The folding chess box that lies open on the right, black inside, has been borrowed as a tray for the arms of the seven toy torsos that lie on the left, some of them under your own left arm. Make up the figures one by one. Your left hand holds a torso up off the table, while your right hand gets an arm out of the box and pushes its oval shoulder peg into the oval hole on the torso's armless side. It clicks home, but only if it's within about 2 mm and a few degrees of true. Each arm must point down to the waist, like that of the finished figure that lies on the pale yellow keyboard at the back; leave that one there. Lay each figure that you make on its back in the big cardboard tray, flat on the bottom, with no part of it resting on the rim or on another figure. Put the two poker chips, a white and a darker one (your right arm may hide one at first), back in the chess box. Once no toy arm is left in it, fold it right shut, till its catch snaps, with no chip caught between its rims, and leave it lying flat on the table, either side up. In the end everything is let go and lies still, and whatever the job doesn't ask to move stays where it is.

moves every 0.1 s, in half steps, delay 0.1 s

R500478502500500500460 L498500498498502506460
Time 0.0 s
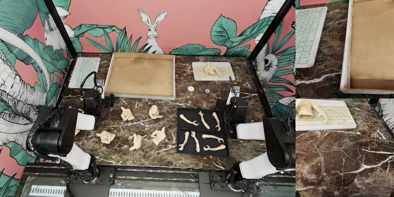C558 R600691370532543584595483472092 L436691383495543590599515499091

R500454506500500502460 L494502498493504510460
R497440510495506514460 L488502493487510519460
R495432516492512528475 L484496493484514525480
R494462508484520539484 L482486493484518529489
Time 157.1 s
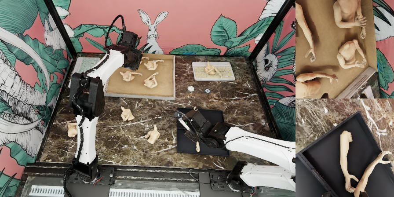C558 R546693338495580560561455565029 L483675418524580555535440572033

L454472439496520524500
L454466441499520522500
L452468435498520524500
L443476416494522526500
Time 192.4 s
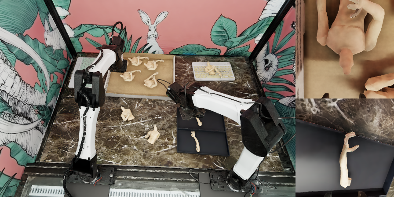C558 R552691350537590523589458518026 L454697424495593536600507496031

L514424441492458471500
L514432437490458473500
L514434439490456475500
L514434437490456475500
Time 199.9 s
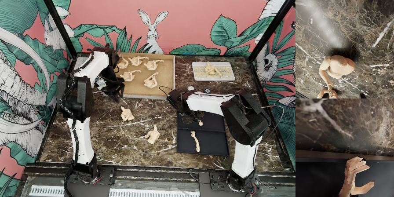C558 R559706354549583525584447513011 L460686368519595475549513586032

R494508498
R494506498
R494506498
R494506498
R494506498
R496506498
R496506498
R496506498
R496506498
R498506498
R498506498
R498506496
R498506496
R498506496
R498506496
R500490496 L500500498502508498500
R500474496496500502490 L500500500502516494500
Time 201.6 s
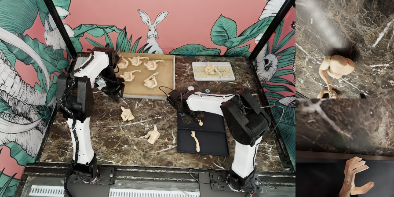C558 R559706354550583525584447512011 L460686368519595475549512586032

R502460494488496507490 L500500498506530492500
R506444492479492511490 L500500498509542489500
R509436489473488516490 L500500498511550487500
R513432487471486518490 L500500498511554485500
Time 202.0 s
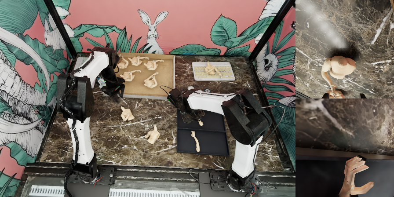C558 R559706353547586520585450516011 L460686368519595475561508579032

R511430487475482518490 L500500498511558485500
R509432489475480520490 L500500498511558485500
R507436486477478523490 L500500498511558485500
R507436486479478523490 L500500498511560485500
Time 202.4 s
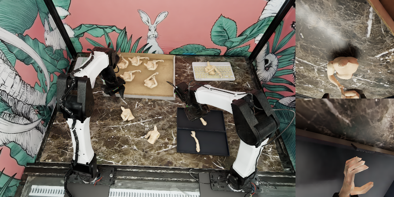C558 R561702351538592509588461526011 L460686368519595475579500561032

R507438486480476525490 L500500498511560485500
R505436486480476525490 L500500498513560485500
R503438488482476527490 L500500498513560485500
R501440488482476527490 L500500498511560485500
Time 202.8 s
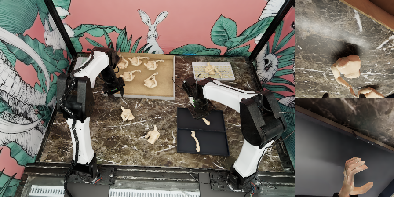C558 R563699349527596500589475537011 L460686368519595475593491537032

R501444488484476529490 L500500498511560485500
R499446488484476529490 L500500498513560485500
R499446488486476529490 L500500498513560485500
R497448488486476531490 L500500498511560485500
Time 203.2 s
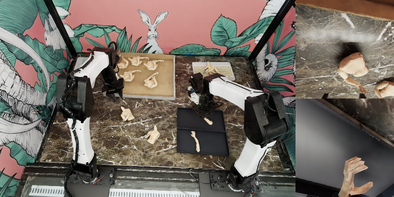C558 R564698348516598491588490546011 L460686368518595476598484509032

R495452490488476531490 L500500498511560483500
R495454490488478533490 L502500498511560483500
R495458492488478533490 L502500498513560483500
R493462492486478533490 L502500498513560483500
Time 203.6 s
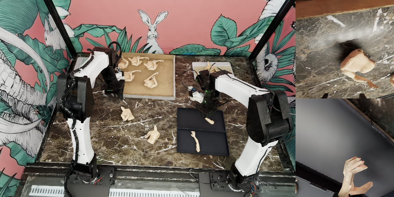C558 R565696348503599484585506553011 L460686368518595475595477481032

R493468492486478535490 L502500498513560483500
R493474490484478535490 L502500498513560483500
R493476490486480537490 L502500498513560483500
R490474493490482537490 L502500498513560483500
